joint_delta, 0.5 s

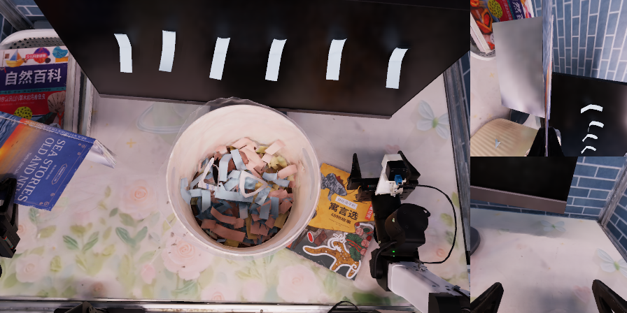R joints -3 88 12 64 -3 -6, 364 -309 112, 98 1 -21, 3 -99 10, 89. L joints 30 50 73 -54 33 -69, 250 342 363, 89 -11 -44, 43 -10 89, 2. Camera 154 -1 938, 25 1 -97, 1 -100 0

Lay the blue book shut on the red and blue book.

L442529373763252352498
